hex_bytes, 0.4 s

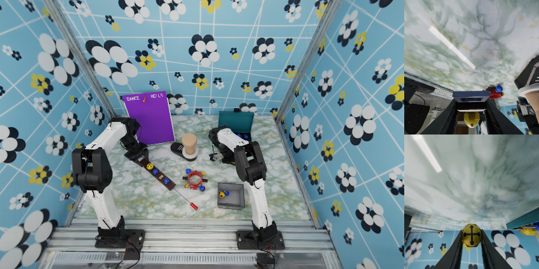R 183 835 477, 53 84 -10, 16 2 99, 29. L -296 765 435, 28 93 -24, 62 1 78, 40. Camera 880, 0 78 63, 100 0 0

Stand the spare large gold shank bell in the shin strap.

8028047FD8027FE7FFFFF800800800800800800FFF
